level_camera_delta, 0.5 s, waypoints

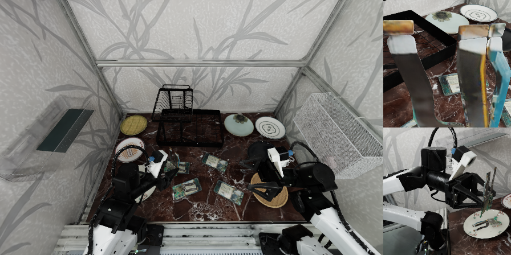R 179 467 191, -100 -8 5, 3 31 95, 94. L -82 558 263, 67 31 67, 73 -9 -68, 60. Camera 795, 0 77 64, 100 0 0

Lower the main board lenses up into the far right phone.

R501497497499499500501 L620406460513551441494
